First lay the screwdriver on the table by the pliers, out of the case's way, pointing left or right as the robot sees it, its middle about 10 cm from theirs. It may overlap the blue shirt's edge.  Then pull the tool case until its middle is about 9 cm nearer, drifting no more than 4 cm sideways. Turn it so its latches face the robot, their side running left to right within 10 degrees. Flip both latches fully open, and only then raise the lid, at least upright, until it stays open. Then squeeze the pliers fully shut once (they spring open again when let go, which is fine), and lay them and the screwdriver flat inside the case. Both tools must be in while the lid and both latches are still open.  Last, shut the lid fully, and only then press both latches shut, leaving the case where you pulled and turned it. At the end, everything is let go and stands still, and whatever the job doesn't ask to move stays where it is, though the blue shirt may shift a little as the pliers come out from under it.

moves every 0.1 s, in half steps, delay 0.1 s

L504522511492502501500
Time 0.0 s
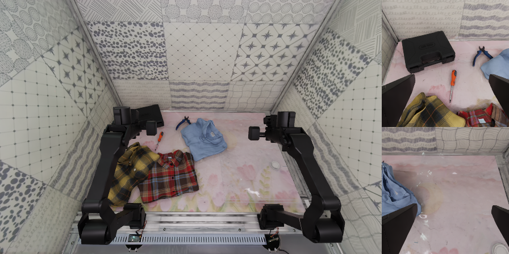C550 R588648369500569573600502498086 L441638375505560580600499494086

L508544523484504503500
L511580541473506507488
L516604554463508509488
L519616560459510510490
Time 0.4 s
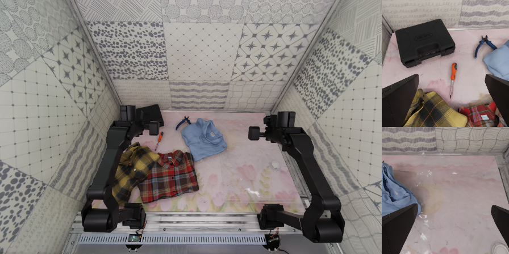C550 R588648369500569573600502498086 L443653382505573568600502491071

L519616560459510508500
L519614560459512508489
L519614560458512506500
L519614560460512505489
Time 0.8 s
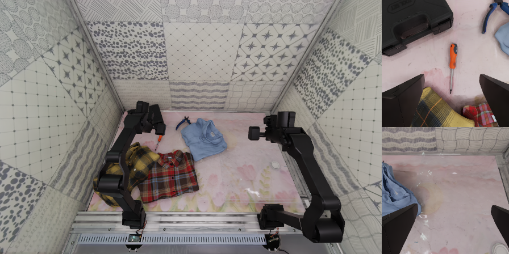C550 R588648369500569573600502498086 L447676394505590544598504482056

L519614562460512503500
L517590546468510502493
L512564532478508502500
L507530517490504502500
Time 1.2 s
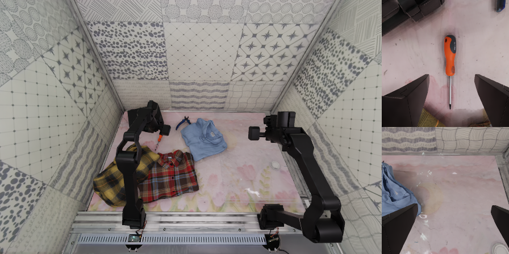C550 R588648369500569573600502498086 L449696403505597522597501476048

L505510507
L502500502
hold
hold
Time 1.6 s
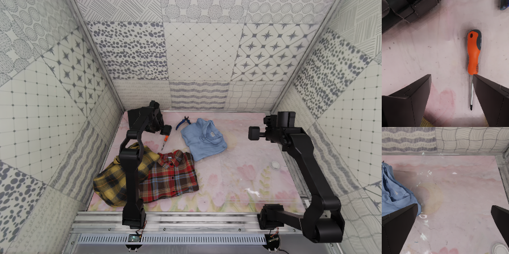C550 R588648369500569573600502498086 L450697403505598520597501475048

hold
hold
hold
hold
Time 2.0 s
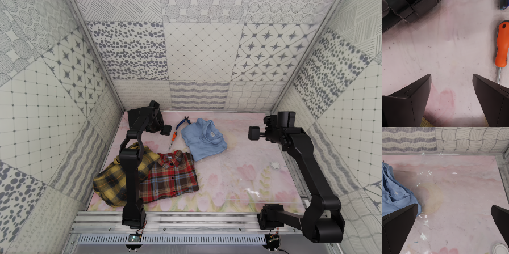C550 R588648369500569573600502498086 L450697403505598520597501474048

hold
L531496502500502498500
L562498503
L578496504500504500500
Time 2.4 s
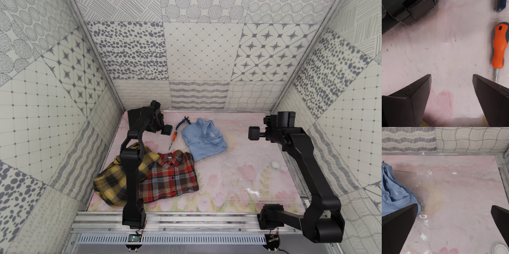C550 R588648369500569573600502498086 L456696404506598520596500473048

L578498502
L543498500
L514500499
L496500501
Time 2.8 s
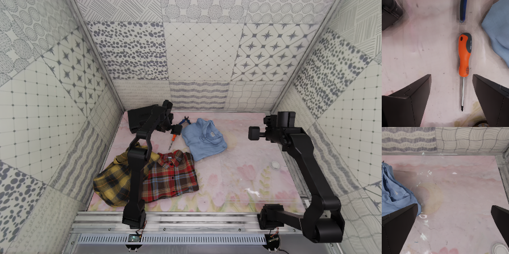C550 R588648369500569573600502498086 L466696404506598520596500473048

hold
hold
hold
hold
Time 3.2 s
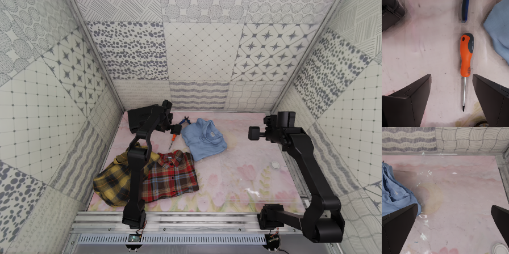C550 R588648369500569573600502498086 L466696404506598520596500472048

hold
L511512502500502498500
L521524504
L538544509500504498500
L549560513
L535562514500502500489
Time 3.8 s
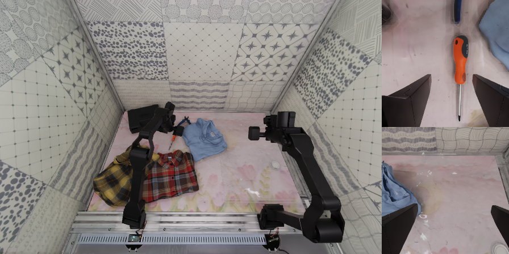C550 R588648369500569573600502498086 L472704406507598520595500470048

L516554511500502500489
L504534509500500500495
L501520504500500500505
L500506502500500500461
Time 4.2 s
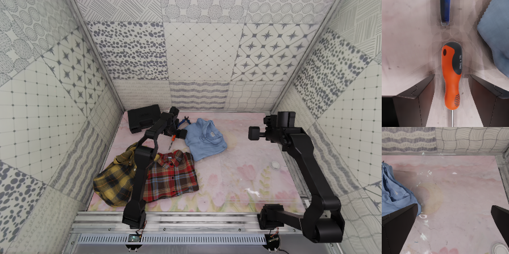C550 R588648369500569573600502498086 L474712407507598520595499470038

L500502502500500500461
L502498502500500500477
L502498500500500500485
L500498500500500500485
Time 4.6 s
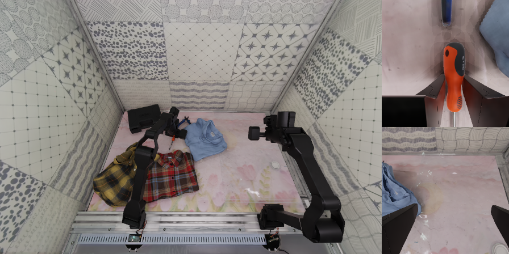C550 R588648369500569573600502498086 L474712407506598520595500470015

L502502500500500500485
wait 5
L500480500
L500460498
L498440502500478498490
L499428508501456496490
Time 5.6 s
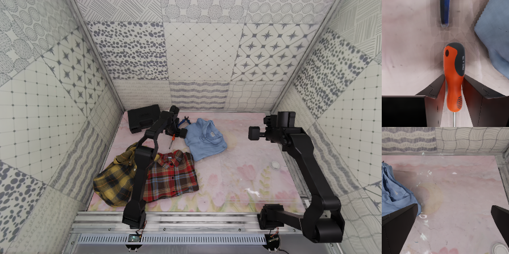C550 R588648369500569573600502498086 L474706407506598519596499472015

L500440510503436493490
L500458510502430491490
L500472512506420489490
L503474514510414488490
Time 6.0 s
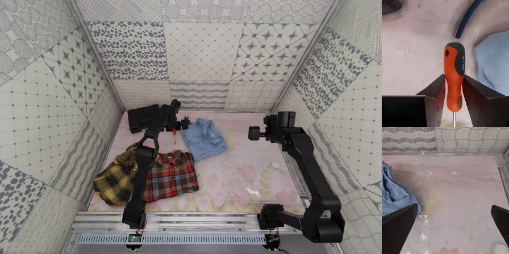C550 R588648369500569573600502498086 L475697409500597523598495520015

L503482514514410485490
L503488516515410483490
L501502516515412481490
L503510516517410481490
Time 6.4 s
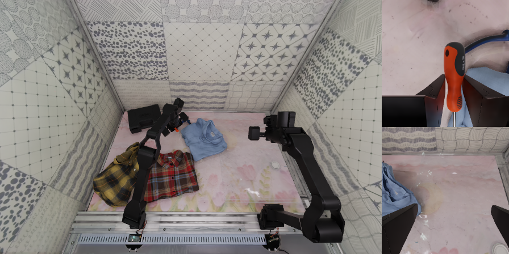C550 R588648369500569573600502498086 L475695412493595530566482573015

L503522514515416483490
L503526514513422483490
L500540512510436486490
L502548512508444488490
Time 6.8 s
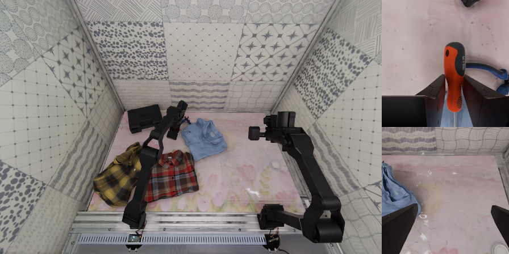C550 R588648369500569573600502498086 L476700415485593533517469594015

L501556506501468496490
L500556502496490501490
L498536502
L498520502
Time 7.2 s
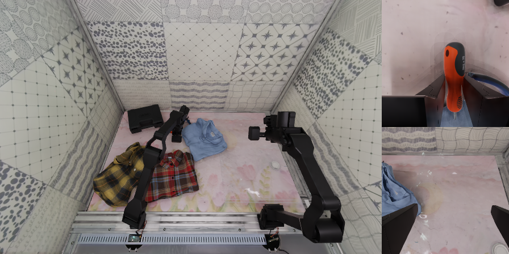C550 R588648369500569573600502498086 L476711415481593530504470595015

L500504502500500500514
L500500502500500500510
L498500502502500500509
hold
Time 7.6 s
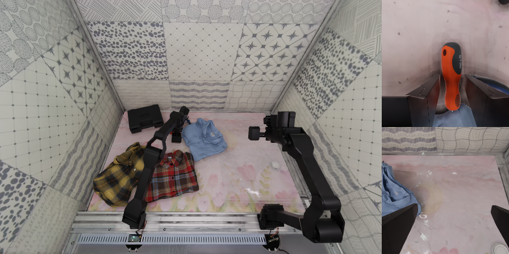C550 R588648369500569573600502498086 L476711415481593530504470595024

hold
hold
hold
hold
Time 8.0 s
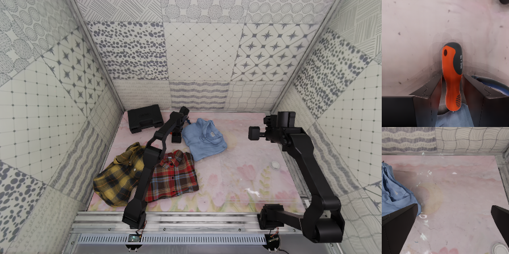C550 R588648369500569573600502498086 L476711415481593531504469595023

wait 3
L500476500
L500450498504498499500
L474424491503496495500
L446418481501492494500
L409436472502486491500
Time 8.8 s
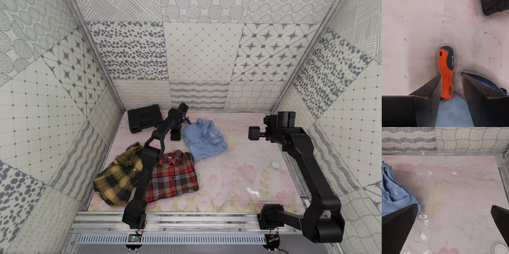C550 R588648369500569573600502498086 L471699414483593531500468595023

L388456468506482489500
L381476485506482489507
L381484506506482489507
L384498533508482486506
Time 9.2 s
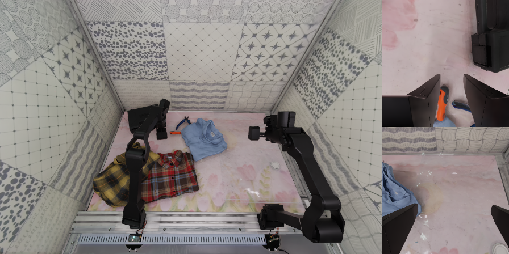C550 R588648369500569573600502498086 L448692411485593533486465593031

L385508550508482486500
L409510547506484489500
L435508536502490491500
L473502519501496496500
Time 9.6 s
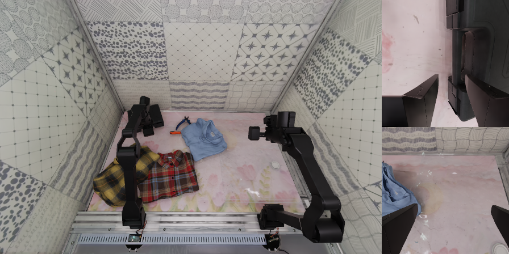C550 R588648369500569573600502498086 L429694420489593536473463589031

L491500506
hold
hold
hold
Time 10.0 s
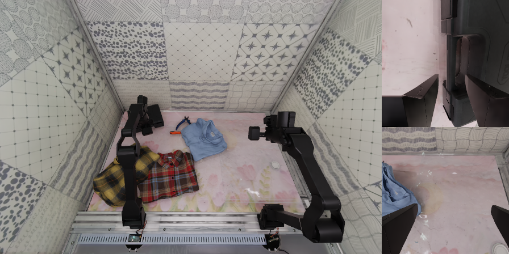C550 R588648369500569573600502498086 L428694421490593535472463589031

hold
L499514506
L496530513
L491550520
L490564524500498502500
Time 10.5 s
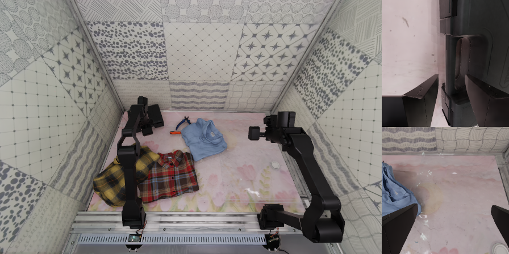C550 R588648369500569573600502498086 L427699423490593536472463589031

L493548518
L496526511
L501508504500502500468
L500502502500500500468
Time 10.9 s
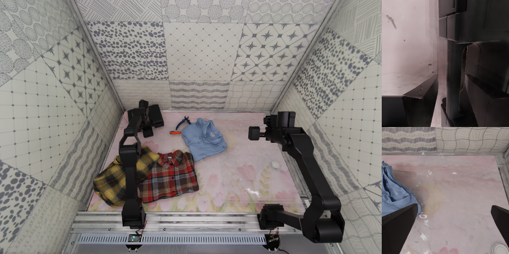C550 R588648369500569573600502498086 L426706425489593536472462588018

L500500500500500500482
L500500500500500500485
L500500500500500500485
L500500500500500500485
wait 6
L499500494500502500490
L497500486500506500490
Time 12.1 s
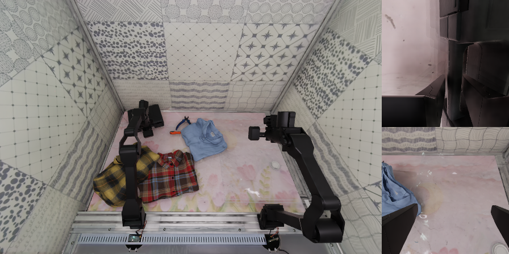C550 R588648369500569573600502498086 L427706425489593536472463589015

L494502469500512500490
L490504455498518502490
L486504446498520502490
L488502443500522500490
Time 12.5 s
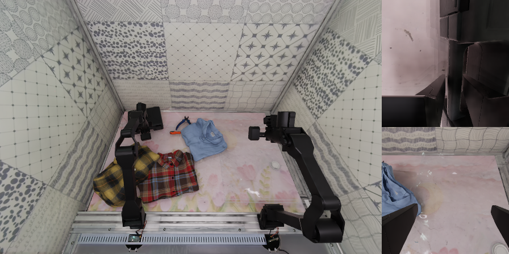C550 R588648369500569573600502498086 L425706417492593536482463591015

L487502441500522500490
L485504442500522500490
L486502446500522500490
L486502448500522500490
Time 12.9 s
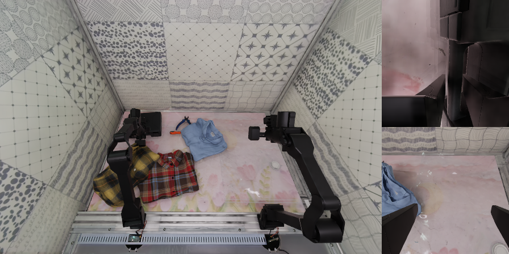C550 R588648369500569573600502498086 L422707406498593537496463593015

L491502461500516500490
L495502474500510500490
L498500490500504500517
L500500498500502500518
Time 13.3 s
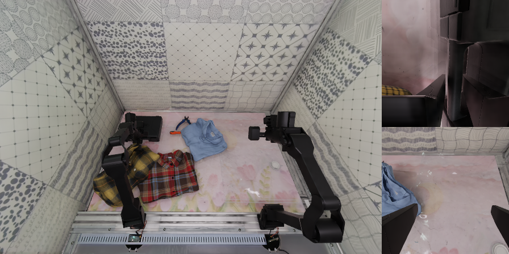C550 R588648369500569573600502498086 L420707400501593537504463593015

L500498500500500500516
hold
hold
hold
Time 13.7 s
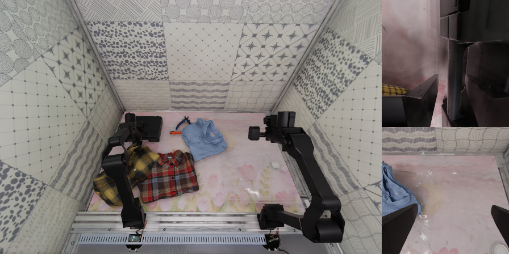C550 R588648369500569573600502498086 L420707400501593537504463593031

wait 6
L499480492
L499460482
L488446478500520510500
L479446475497540519500
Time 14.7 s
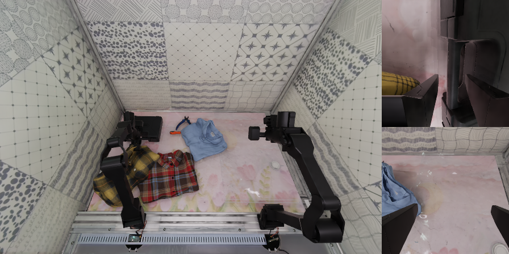C550 R588648369500569573600502498086 L420700398501593537507463593031

L470466483494562525491
L466490490493570528491
L461502497493580530491
L459504497494584532495
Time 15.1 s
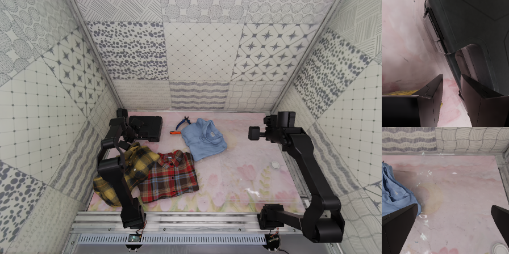C550 R588648369500569573600502498086 L413696395501594533555472579018

L457504498494586532491
L457506498494586532500
L459506497493586530493
L459506499493588528500
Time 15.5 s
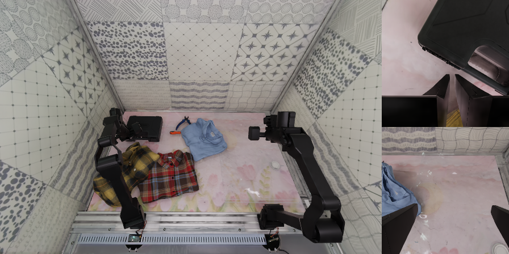C550 R588648369500569573600502498086 L404697395500596529594490532006

L467504498494568521494
L477502498497548515500
L490500500499522506500
L496500501500506502500
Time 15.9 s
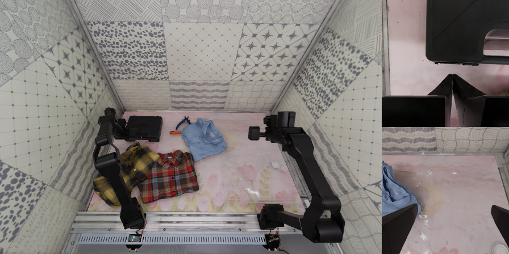C550 R588648369500569573600502498086 L399697395500597526600501495000

hold
hold
hold
hold
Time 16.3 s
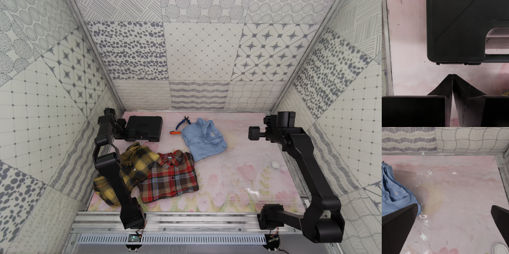C550 R588648369500569573600502498086 L399697395500596526600501496000

L503508508
L503516516
L503518516
L500516512
L499514506
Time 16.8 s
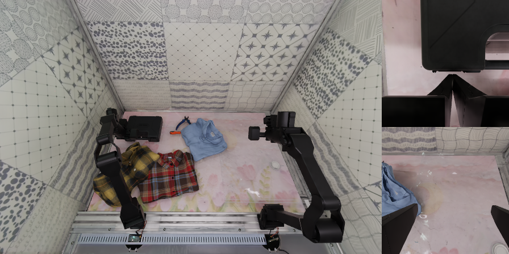C550 R588648369500569573600502498086 L400700397501597526600501496000

L498516502
L498514498
L499512496
L499512484
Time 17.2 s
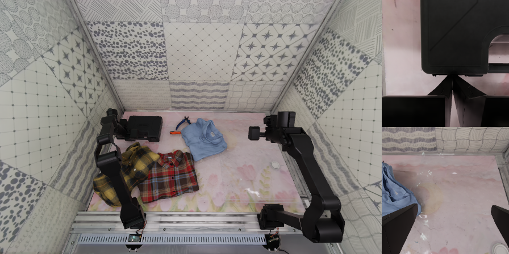C550 R588648369500569573600502498086 L400701398500596528600501496000

L499510474
L500514467496500499500
L498518468
L500518476
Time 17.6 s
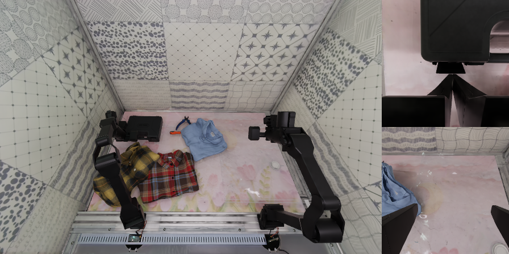C550 R588648369500569573600502498086 L400702393501596527600501496000

L499516482
L501498492
L500480500
L501476516
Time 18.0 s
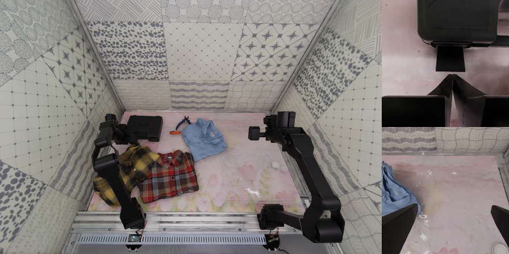C550 R588648369500569573600502498086 L400703391501597525600500496000

L501478526
L501496528
L500510524
L498520513
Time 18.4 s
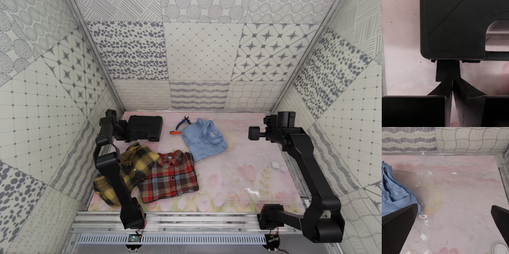C550 R588648369500569573600502498086 L400701396501597526600500495000

L497522505
L499524494
L499526486
L499524484
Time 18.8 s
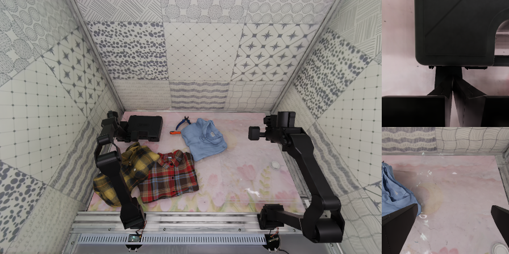C550 R588648369500569573600502498086 L400705395501597526600500496000

L497524482
L500518488
L499514492
L501486496
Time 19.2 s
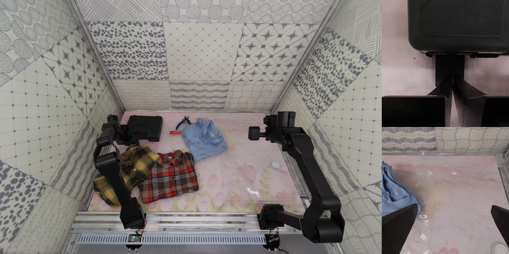C550 R588648369500569573600502498086 L400709393501597526600500496000

L502460498
L540438505
L581432510
L612456510
